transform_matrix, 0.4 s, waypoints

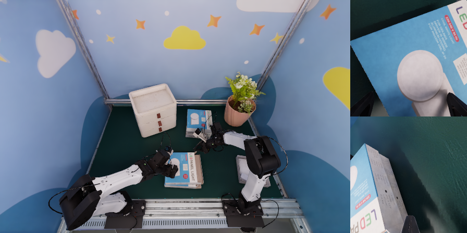R 313 -83 67, -2 78 -62, 76 -39 -52, 0. L 194 79 74, 38 -45 -81, -45 -85 27, 92. Camera -127 59 897, 65 -1 -76, 0 -100 1
right matrix: 0.650 0.759 -0.022 0.313 0.486 -0.394 0.781 -0.083 0.584 -0.518 -0.625 0.067; gripper: 0.000
left matrix: 0.808 -0.452 0.377 0.194 -0.264 -0.851 -0.454 0.079 0.526 0.267 -0.807 0.074; gripper: 0.092

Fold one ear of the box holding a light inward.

right matrix: 0.645 0.764 -0.018 0.298 0.490 -0.395 0.777 -0.087 0.587 -0.510 -0.629 0.069
left matrix: 0.834 -0.436 0.338 0.182 -0.305 -0.875 -0.375 0.097 0.459 0.209 -0.863 0.053; gripper: 0.093
